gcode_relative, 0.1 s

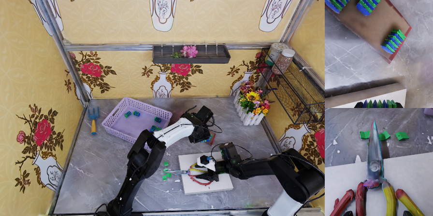R 225 -42 41, 2 85 -52, 100 -3 -1, 50. L 372 -65 110, 27 -36 -89, 16 -90 41, 31. Camera -147 113 910, 67 3 -74, 4 -100 0

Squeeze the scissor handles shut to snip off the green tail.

T1 G91 G1 X0.0 Y0.0 Z0.0 A-0.2 B0.0 C-0.1 S50.6
T2 G91 G1 X8.5 Y-8.0 Z-1.8 A1.5 B-2.5 C-3.0 S26.6
